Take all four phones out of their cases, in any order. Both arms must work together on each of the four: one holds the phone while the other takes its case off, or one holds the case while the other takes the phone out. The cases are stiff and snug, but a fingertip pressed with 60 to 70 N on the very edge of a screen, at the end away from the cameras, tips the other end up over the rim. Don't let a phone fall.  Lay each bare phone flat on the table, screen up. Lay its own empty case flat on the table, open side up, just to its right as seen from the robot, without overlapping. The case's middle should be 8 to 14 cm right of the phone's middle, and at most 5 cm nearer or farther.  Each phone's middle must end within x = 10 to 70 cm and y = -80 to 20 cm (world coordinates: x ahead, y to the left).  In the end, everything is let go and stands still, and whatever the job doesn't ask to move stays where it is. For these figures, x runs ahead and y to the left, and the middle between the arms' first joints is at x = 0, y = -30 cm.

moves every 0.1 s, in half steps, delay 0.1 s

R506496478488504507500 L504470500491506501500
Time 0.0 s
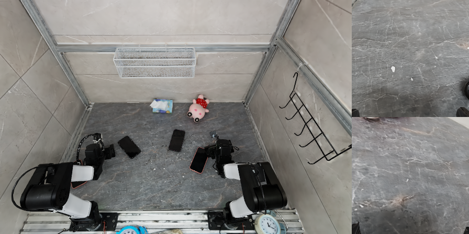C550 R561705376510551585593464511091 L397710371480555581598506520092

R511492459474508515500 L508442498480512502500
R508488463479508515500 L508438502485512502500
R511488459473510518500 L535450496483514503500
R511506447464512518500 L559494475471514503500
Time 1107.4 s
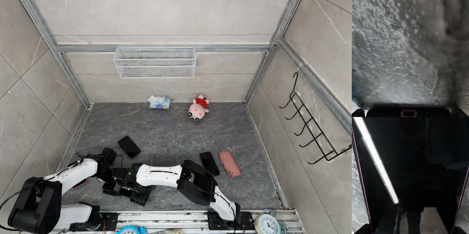C550 R464715308500600499532501595071 L436716316538591486529502596081

R514520496498500492500 L501498502502502499495
R514520496498500492500 L501498502502502499495
R512520497498500492500 L500498500500500500495
R512520497498500492500 L500498500500500500495
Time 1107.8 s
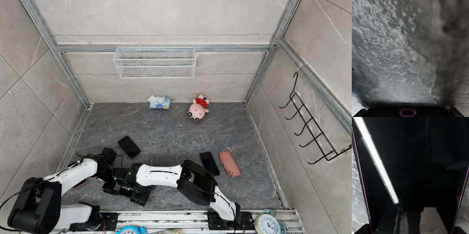C550 R464715308500600499532501595071 L437716317539591487529501596075

R512522497499500494500 L500498500500500500495
R511520498499500494500 L500498500500500500495
R512520497499500494500 L500498500500500500509
R514520496498500492500
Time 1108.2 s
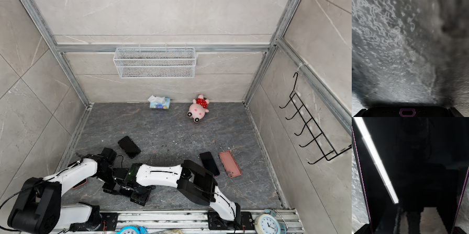C550 R464715308500600499532501595071 L437716317539591487529501596075

R514522496498500492500
R514522496498500492500
R514520496498500492500
R514520496498500492500
R514522496498500492500
R512522497498500492500
R512522497498500492500 L500500500500500500490
R512520497498500492500
R512520497499500494500
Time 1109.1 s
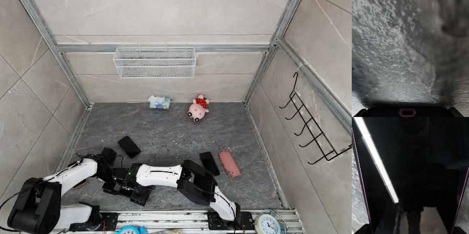C550 R464715308500600499532501595071 L437716317539591487529501596075

R512520497499500494500
R512522497499500494500
R514522496498500492500
R514522496498500492500
R514520496498500492500
R514522496498500492500
R514520496498500492500
R514522496498500492500
R514520496498500492500
R512522497498500492500
R512522497498500492500 L495502499499500503490
R512520497498500492500 L492506498500500507490
R512520497499500494500 L486508496501500509490
R512520497499500494500 L484512496500500512490
R512522497499500494500 L482512497500500512490
R514522496498500492500 L484512496500500512490
R514522496498500492500 L484510496499500510490
R514522496498500492500 L484510496499500510490
R514520496498500492500 L485510497501500509490
R514520496498500492500 L485510495499502510490
R514522496498500492500 L485510495499500510490
R512522497498500492500 L486510496501500509490
R512520497498500492500 L485510497501500509490
R514520496498500492500 L486510496501500509490
R512520497498500492500 L486510496501502509490
R512522497499500494500 L486510496501502509490
R512520497499500494500 L486510496501502509490
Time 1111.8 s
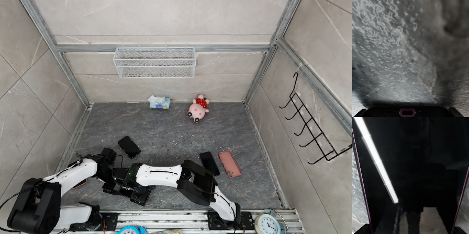C550 R464715308500600499531501595071 L437716317538591487529501596074

R512520497499500494500 L486510496501502509490
R512518497499500494500 L487508498501502509490
R511514498499500494500 L487508498501502509490
R511510498 L487508498501500509490
R508506498 L487508498501500509490
R506506499 L487508498500500507490
R504506500 L487508498500502507490
R504508500 L487508498500502507490
R504508500 L489508497500502507490
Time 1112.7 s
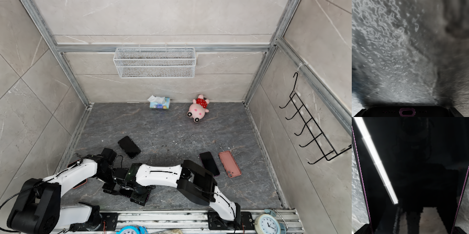C550 R464715308501600499531501595071 L437716317538592488529501596074

R504506500 L489508497500502507490
R504508500 L489508497500502507490
R504508500 L489508497500502507490
R504508500 L489508497500502507490
R504506500501500497500 L489508497500502507490
R503504501 L489508497500502507490
R503502501 L489508497500502507490
R503500501 L489508497500502507490
L489508497500502507490
L489508497500502507490
L489508497500502507490
L489508497500502507490
L489508497500502507490
L489506497500502507490
L489506497500502507490
L489506497500502507490
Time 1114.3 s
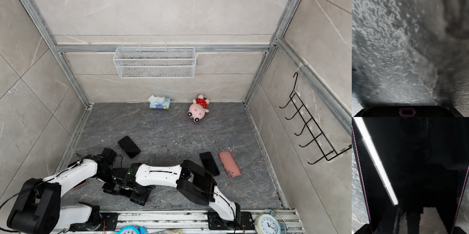C550 R464715308501600499531501595071 L436716317538592488529501596074

L491506496499502505490
L493506495499502505490
L493506495499502505490
L493506495499502505490
L491506496499502505490
L491506496499502505490
L491506496499502505490
L493506495499502505490
L493506495499502505490
L491506496499502505490
R502498499499500498500 L491506496499502505490
R502494499499500494500 L491506496499502505490
R502494499499500494500 L493506495499502505490
R502494499 L491506496499502505490
R503496501 L494506497500502507490
R499496498 L494506497499500505490
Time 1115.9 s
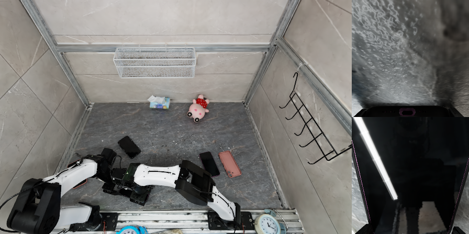C550 R465715308505600500531499595069 L436716317538592488529501596074

R496496498497498502508 L494506497499500505490
R495496499 L494506497
R500500500500500500500 L494506497
R500500500500500500508 L494506497
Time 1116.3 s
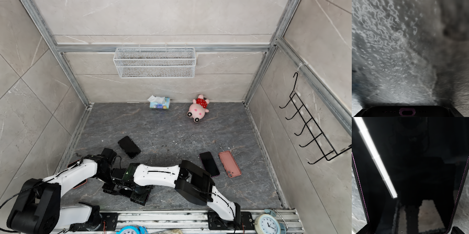C550 R465715308506600500531499595068 L436716317537592488529501596074

L494506497
L494506497
L494506497
L494506497
R498496501500500507500 L495506496
R498492501499502514500 L496504498499500503490
R497490499499500514520 L499504498
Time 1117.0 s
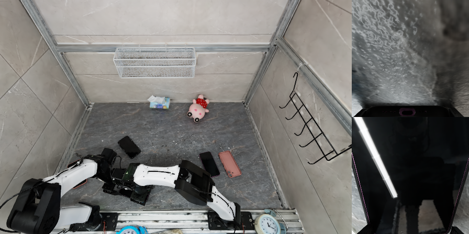C550 R465715308505600500531499595067 L436716317537592488529501596074

R496488498500500512520 L502502499500500500490
R496490493498500508512
R493490488496498509500
R493490488496498509500
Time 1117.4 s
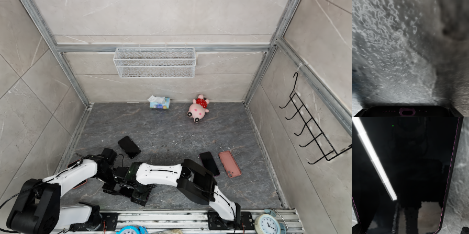C550 R466715310503600501533498594086 L436716317537592488529501596074

R493490488496498509500
R493490488496498509500
R493490488496498509500
R493490488496498509500
R493490488497498506500
R493480488497498506500
R493470488495498507500
R493470488497498506500
R493470488495498507500
R487472489497498511500
R483472491498498513500
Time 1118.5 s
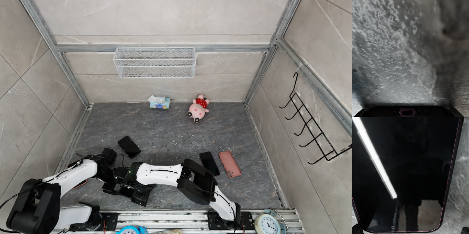C550 R467715310505600501533498594086 L436716317537592488529501596074

R482472492498498513500
R482472492498498513500
R482472492498498513500
R483472494500498512500
R486476499501498509500
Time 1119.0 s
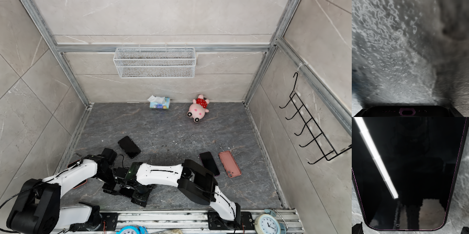C550 R467714308504600499532500595086 L436716317537592488529501596074

R489486502501500506500
R495498503
R501504502
R503504501
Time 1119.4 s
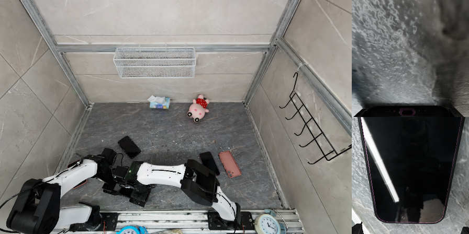C550 R465711308500600499532500595086 L436716317537592488529501596074

R503504501
R503504501
R503504501
R503504501
R503504501
R503504501
R503504501
R503504501
R503504501
R503504501
R503504501
hold
R502504499
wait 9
R499500498
R496500498
R496508498
R496514498
R496520498
R498526497
R500526496
R498522497
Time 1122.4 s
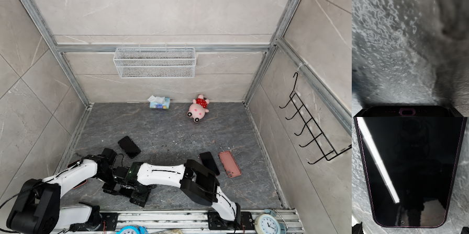C550 R465713308500600499532500595086 L436716317537592488529501596074

R498520497
R498522497
R500520496
R500518496
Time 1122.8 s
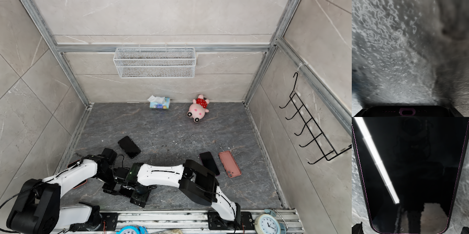C550 R465715308500600500532500595086 L436716317536592488529501596074

R498512497
R498510497
R500510496
R500510496
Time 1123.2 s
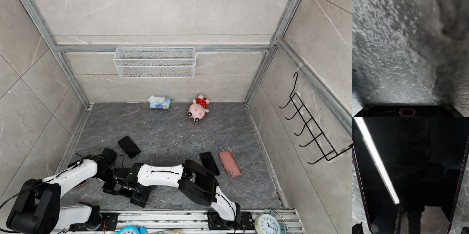C550 R465715308500600500532500595086 L436716317536592488529501596074

R501508497
R499504498
hold
hold
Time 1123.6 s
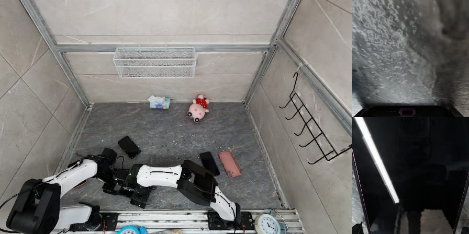C550 R465716308501600499532500595086 L436716317536592488530501596074

R498498501500498500486
R498498501500498500486
R498498501500498500492
hold
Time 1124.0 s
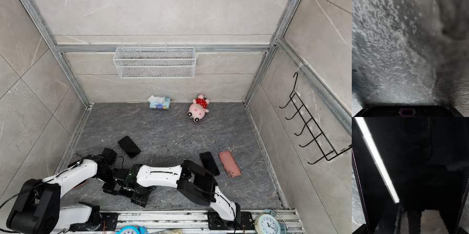C550 R465717308501600499532501595074 L436716317536592488530501596074

hold
hold
hold
hold
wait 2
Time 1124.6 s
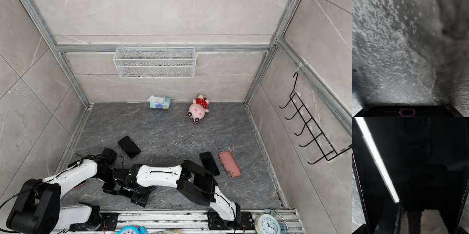C550 R465717308501600499532501595074 L436716317536592488530501596074

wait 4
R500498500501500502511
R500498500501500502511
R500498500501500502507
hold
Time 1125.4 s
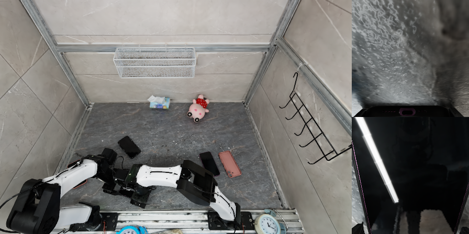C550 R465717308501600499531501595084 L436716317536592488530501596074

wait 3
R504500500
R504498500
R504498500
R502496499
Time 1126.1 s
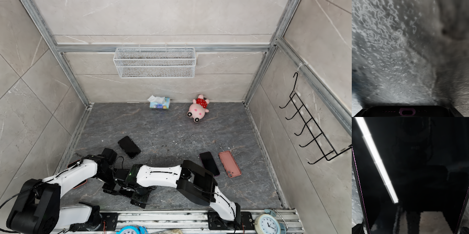C550 R465717308501600499531501595084 L436716317536592488530501596074

R500496500
R500494500
R498494501
R498494501
R498494501
R498494501
R498496501
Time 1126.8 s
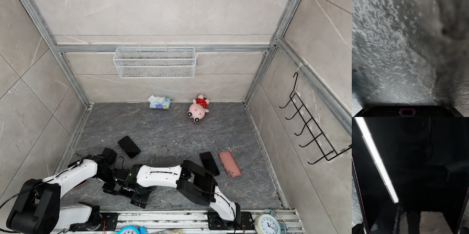C550 R465717308501600499531500595084 L436716317536592488530501596074

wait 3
R500494500
R500488500
R498484501
R496482500
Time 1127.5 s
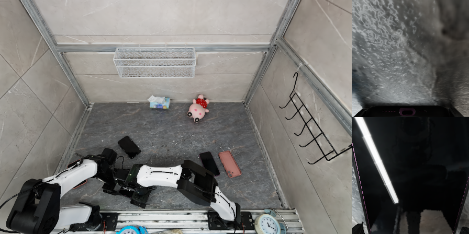C550 R465716308500600499531500595084 L436716317536592488530501596074

R496484500
R496488500
R497490499
R496492500
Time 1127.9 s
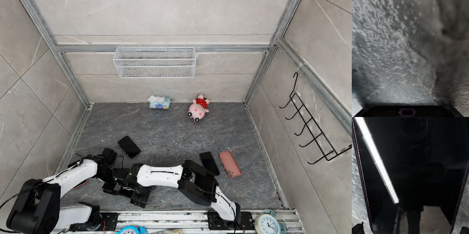C550 R465715308500600499531500595084 L436716317536592488530501596074

R496492500
R496492500
R496494500
R498496501
hold
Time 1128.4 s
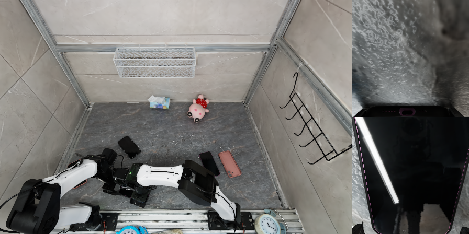C550 R464714308500600500531501595084 L436716317536592488530501596074

R500500500500500500487
R500500500500500500487
R500500500500500500492
hold
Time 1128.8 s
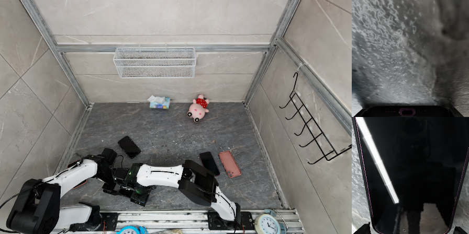C550 R465714308500600499531500595072 L436716317536592488530501596074

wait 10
R500502500
R500506500
R500510500
R500512500
R502516499
R506520499498500497500
R510524497497500495500
R512528497498500492500
R512526497498500492500
R512526497498500492500
R511526496498500492500
R510528497499500494500
R510528497497500495500
R511526498499500494500
R510522497497500495500
R506518499
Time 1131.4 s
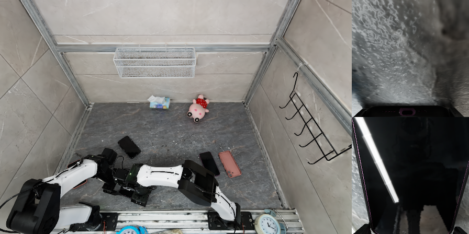C550 R465715308501600499531500595072 L436716317536592488530500596074

R506518499
R506518499 L502500499
R506518499 L502498499
R504518500
R504518500
R504518500
R504518500
R504518500
R504518500
R504518500
R504518500
R504518500 L502498499500500500515
R504518500 L502498499500500500515
R504516500 L503498498501500497511
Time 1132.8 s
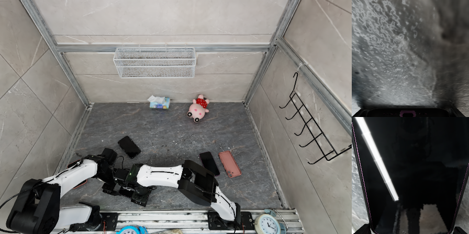C550 R465715308501600499531500595072 L435717316533594488530501595087

R504516500 L514496501499500491500
R504516500 L517496502498498489500
R504516500 L519494501497498488500
R504516500 L519494501497498488500
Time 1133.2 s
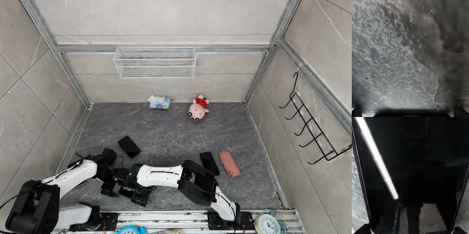C550 R465715308501600499531500595072 L434717316531594489531501595088

R504516500 L519494501497498488500
R504516500 L519494501497498488500
R504516500 L519496501497498488500
R504516500 L519494501497498488500
R505516501 L519494501497498488500
R504516500 L519494501497498488500
R504516500 L519494501497498488500
R504516500 L509480504497498488500
R504516500 L499466505497498488500
R504516500 L475454512497498488500
R504516500 L468444521500500484500
R504516500 L482448524502502480500
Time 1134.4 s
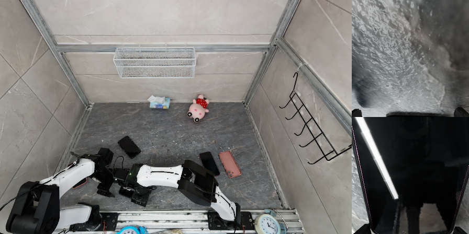C550 R465715308501600499531500595072 L426715317527595487527505596088

R504516500 L507460519517548474460
R504516500 L525472511530592468460
R504516500 L532478511542622464460
R504516500 L533478518549638462463
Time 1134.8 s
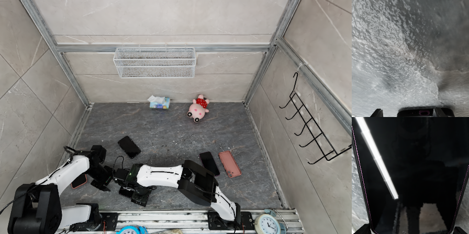C550 R465715308501600499531500595072 L423712316526595485556497583040

R504516500 L533478520553644460473
R504516500 L534478522553648460491
R504516500 L532478523555650459500
R504516500 L532478523555652459500
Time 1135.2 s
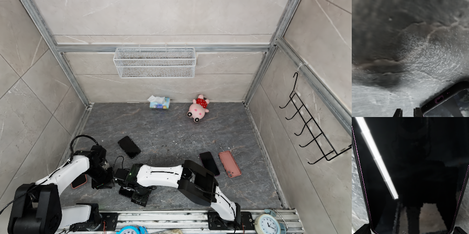C550 R465715308501600499531500595072 L422712316525595484592481533013

R504516500 L544482523543608454500
R504516500 L555486523528566449500
R504516500 L566490522515530443500
R504516500 L573490522509512439500
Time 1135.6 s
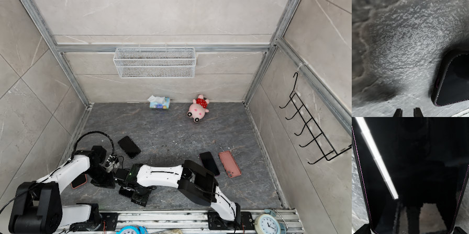C550 R465715308501600499531500595072 L423713315527594481593469480013

R504516500 L566486526509504448500
R504516500 L566484526509500448500
R504516500 L565484527508496451500
R504516500 L564486525507494449500
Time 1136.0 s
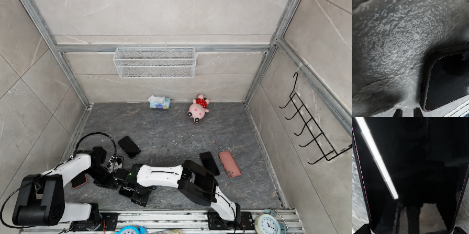C550 R465715308501600499531500595072 L426715315537590478588458477013

R504516500 L559482526508494454500
R504516500 L556484528509494460500
R504516500 L553486527511494463500
R504516500 L552490525510494466500
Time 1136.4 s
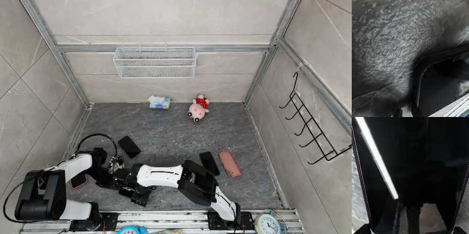C550 R465715308501600499531500595072 L429716314543587477585452477013

R504516500 L551488524509494467500
R506516499 L549486525509494467500
R504516500 L549486525509494467500
R504516500 L549484525509494467500
R504516500 L549484525509494467500
R505516501 L549484525509494467500
R504516500 L549484525509494467500
R504516500 L549484525509494467500
R504516500 L549484525509494467500
R504516500 L548476523509494467500
R506516499 L548468523509494467500
R504516500 L546462524509494467500
R504516500 L545456522509494467500
